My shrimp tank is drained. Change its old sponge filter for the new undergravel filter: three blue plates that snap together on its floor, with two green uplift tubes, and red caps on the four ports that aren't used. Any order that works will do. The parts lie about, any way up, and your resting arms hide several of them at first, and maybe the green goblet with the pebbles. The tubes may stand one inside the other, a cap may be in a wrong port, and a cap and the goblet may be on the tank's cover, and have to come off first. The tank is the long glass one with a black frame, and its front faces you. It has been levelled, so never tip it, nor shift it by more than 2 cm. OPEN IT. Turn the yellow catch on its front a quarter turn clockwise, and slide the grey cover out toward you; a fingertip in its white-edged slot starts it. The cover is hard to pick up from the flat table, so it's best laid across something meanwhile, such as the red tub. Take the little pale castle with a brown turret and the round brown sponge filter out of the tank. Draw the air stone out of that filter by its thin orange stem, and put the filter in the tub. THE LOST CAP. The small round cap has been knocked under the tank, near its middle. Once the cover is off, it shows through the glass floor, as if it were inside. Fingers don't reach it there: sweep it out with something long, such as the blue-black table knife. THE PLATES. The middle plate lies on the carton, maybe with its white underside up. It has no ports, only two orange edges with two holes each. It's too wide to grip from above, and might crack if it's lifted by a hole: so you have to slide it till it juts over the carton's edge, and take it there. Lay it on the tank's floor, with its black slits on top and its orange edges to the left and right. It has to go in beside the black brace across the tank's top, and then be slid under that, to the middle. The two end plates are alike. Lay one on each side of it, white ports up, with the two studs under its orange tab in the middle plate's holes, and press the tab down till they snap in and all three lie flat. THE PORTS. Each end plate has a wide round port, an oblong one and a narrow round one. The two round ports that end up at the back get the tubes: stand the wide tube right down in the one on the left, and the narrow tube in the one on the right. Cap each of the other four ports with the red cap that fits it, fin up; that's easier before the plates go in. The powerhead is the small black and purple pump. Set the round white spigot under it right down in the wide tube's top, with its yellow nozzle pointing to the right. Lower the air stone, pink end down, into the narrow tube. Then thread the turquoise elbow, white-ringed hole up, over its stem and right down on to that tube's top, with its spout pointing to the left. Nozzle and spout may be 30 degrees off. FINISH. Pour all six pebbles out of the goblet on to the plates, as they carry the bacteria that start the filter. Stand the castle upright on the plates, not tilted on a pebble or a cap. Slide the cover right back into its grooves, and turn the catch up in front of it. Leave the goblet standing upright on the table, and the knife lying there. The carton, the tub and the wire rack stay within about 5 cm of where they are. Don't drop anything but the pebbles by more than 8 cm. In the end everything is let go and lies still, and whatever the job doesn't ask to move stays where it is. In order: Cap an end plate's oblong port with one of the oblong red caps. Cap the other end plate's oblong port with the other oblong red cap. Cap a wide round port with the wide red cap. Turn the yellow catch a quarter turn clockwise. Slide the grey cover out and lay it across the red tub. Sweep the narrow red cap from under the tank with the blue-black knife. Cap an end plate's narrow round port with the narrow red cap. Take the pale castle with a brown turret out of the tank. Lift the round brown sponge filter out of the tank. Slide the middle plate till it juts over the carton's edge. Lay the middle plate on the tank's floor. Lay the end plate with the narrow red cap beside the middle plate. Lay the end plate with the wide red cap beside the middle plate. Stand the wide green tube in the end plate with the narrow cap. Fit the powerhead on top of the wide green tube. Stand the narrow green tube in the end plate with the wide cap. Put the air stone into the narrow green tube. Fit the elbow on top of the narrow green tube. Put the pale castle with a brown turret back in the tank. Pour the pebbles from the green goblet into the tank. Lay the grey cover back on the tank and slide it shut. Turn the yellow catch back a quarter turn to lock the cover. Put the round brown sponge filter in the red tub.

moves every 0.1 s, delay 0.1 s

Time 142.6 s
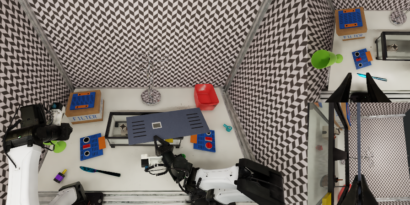C550 R501670342449501586503400503005 L403658343498583556600501503030

R511493513503479497496
R511491512503478498496
R511488511504478498496
R513486511505478499496
R513483510506479499496
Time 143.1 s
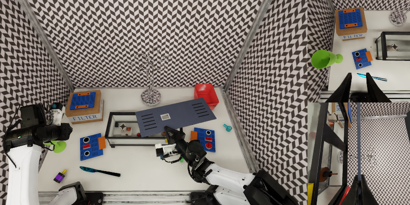C550 R514670354442503581501400505005 L403658343498583556600501503030

R511479511508478500496
R511476514509479500496
R501472507510481500496
R503468507513482500496
R507467510514483500496
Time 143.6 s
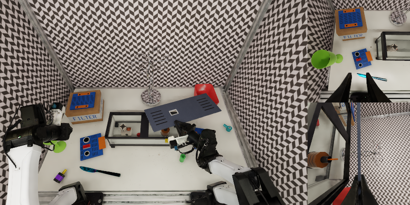C550 R525673364434507575501401510005 L403658343498583556600501503030

R517472518513485499496
R513474513513488499496
R510475511513487498496
R512478512513487498496
R520481519513487498496
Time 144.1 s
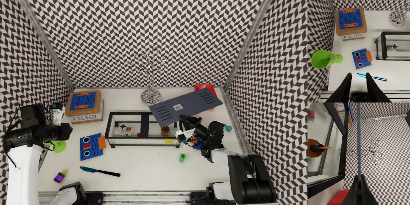C550 R533672372429505570502400509005 L403658343498583556600501503030

R516481514512490497496
R514483512512490497496
R515484512512490496496
R522490519511490496496
R529496522510493496496
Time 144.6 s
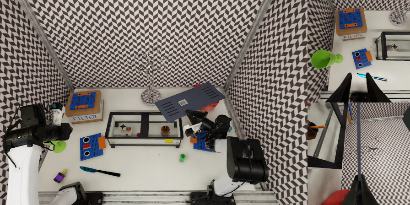C550 R542673381426503567503400508005 L403658343498583556600501503030

R528497521510492496496
R525498519510492496496
R525498520510492496496
R526499520509492496496
R526500520509493495496
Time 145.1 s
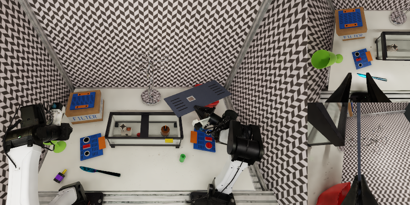C550 R556679392426502567503400507005 L403658343498583556600501503030

R525504518508493495496
R523507516508494495496
R517506511508494495496
R510508505507494496496
R505506501508494495496
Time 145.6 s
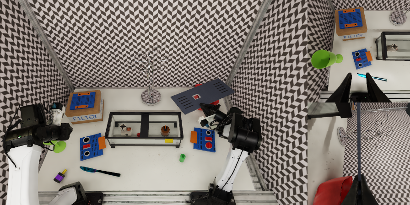C550 R566685401426501567503400506005 L403658343498583556600501503030

R502505500508494495496
R502504499508495495496
R502501499507496496496
R501500498507496496496
R501499498507496496496
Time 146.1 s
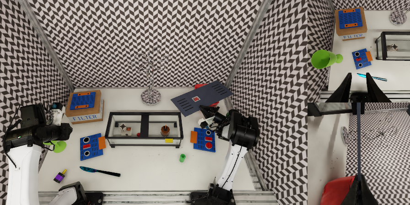C550 R566691401425501566503400505005 L403658343498583556600501503030

R501500498506496496496
R502501499506496496496
R502499499506496496496
R502496499506496496496
R501494498506496496496
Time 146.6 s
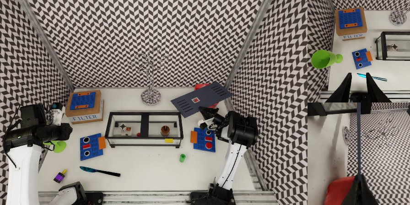C550 R566694401425501566503400505005 L403658343498583556600501503030

R502493498506496496496
R501493498506496496496
R501493498505496496496
R501494499505496497496
R501496499504497497496
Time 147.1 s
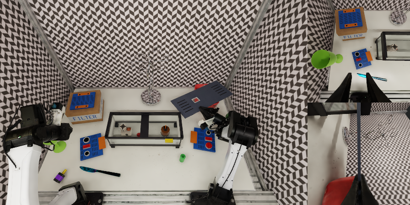C550 R567693401424500564502400503005 L403658343498583556600501503030

R500498499502498498496
hold
hold
hold
R500504501
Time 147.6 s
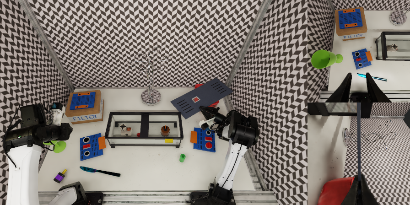C550 R567692401422500562499400499005 L403658343498583556600501503030

R500506501499501501496
R500506501
R500508501
R500509501
R500507501
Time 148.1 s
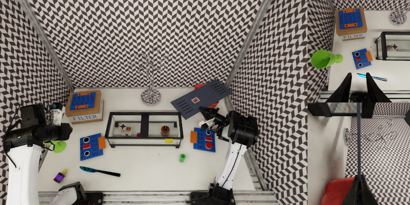C550 R567694401422500562499400500005 L403658343498583556600501503030

R500507501
R500507501
R500506502
R500504502
R500502502
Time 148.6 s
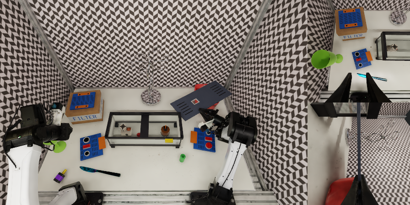C550 R567697401422500562499400500005 L403658343498583556600501503030

hold
hold
hold
hold
hold
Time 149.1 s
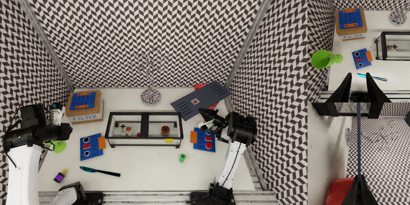C550 R567697401422500562499400499005 L403658343498583556600501503030

hold
hold
R501501500499501500536
R501501501499501500536
R501501500499501500524
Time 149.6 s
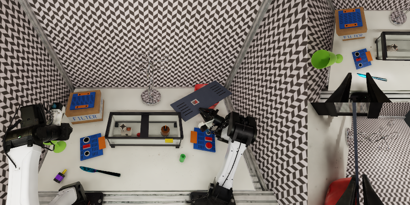C550 R567697401422500563499400498027 L403658343498583556600501503030

hold
R500502499
R499502499
R507502484498499501500 L508509493495509502506
R514501468499498500500 L517519486490517504506
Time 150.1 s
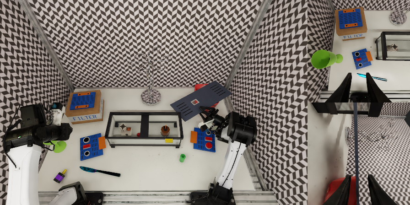C550 R567697401422500563499400498039 L403658343498583556600501503031

R519498460499498500500 L529533477484529507500
R520491460500497500500 L537543470479536509500
R509474474502496499500 L540546466478540513500
R500462484502496499500 L538546466478541515500
R495468491502496499500 L535546467480541517500
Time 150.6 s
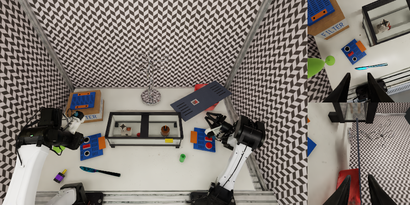C550 R576696391425501566499400500039 L417670336509592538592506462035

R495482494499496501500 L531545468481540518500
R495498494497497502500 L530544469483540520500
R496504495495497503500 L530543470485540521500
R496504495496497502500 L529541472487540522500
R496504495496497502500 L528540474489539522500
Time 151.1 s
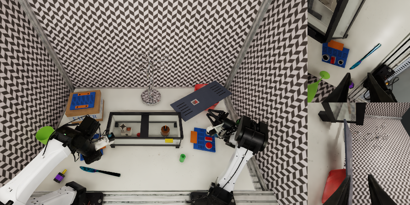C550 R576689390424500565497400496039 L435687324503599511553508416035

R496503495497498502500 L528539477492539522500
R497501497 L528539478494539521500
R498500498 L525540481496535519500
L522541485497531517500
L509540491498519512500
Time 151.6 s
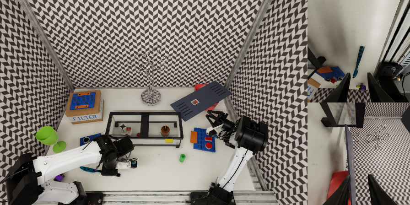C550 R575690389423500563500400500039 L451704314482598504499504400035

L499539495499510509500
L493525499500504505500
L494512501500502504500
L495504501
L493502500499501504500
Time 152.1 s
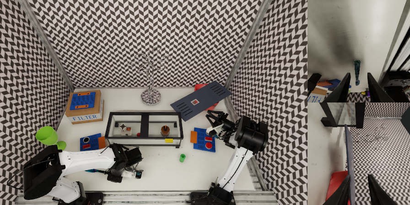C550 R575690389423500563499400499039 L453715312477597506486503401035

L491501499499500504500
L490501498498500505500
L491501497498501505500
L491501497498501504500
L493500497499500503500
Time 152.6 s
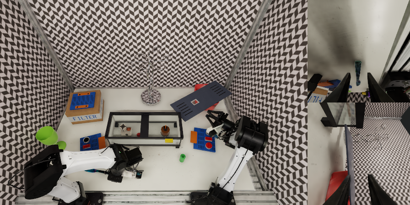C550 R575690389423500563499400499039 L453715312476597506485503401035

L495500498
L497499499
hold
hold
hold
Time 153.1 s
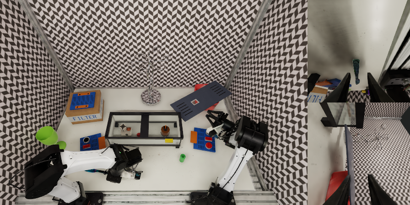C550 R575690389423500563499400499039 L452715311473596505485501401035

hold
L498501502
L496502503500501500500
L496503504
L497503505
L498503506501502498500
L499503506501502497500
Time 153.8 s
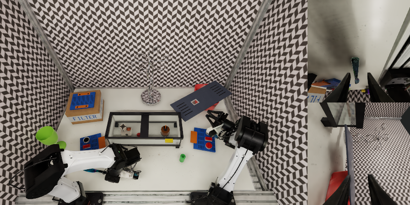C550 R574690389423500563499400499039 L449716311471596504486500401035

L499502507502502497500
L500502507502503496500
L500502507502503497500
L500503507502502497500
L500503508502502497500
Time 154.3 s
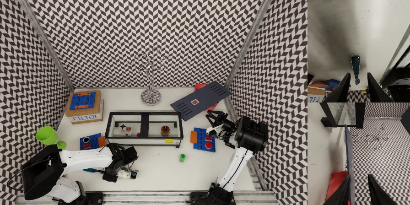C550 R574690389423500563499400499039 L446718312471596504485499401035

L500503508502502497500
L503504507502502496500
L505506506502502496500
L507507505502501496500
L506508504502501497500
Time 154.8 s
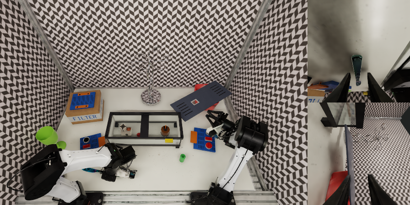C550 R574690389423500563499400499039 L444719313471596504484500401035

L506509503
L504510502
L504508502
L505506503
L500500500500500500500
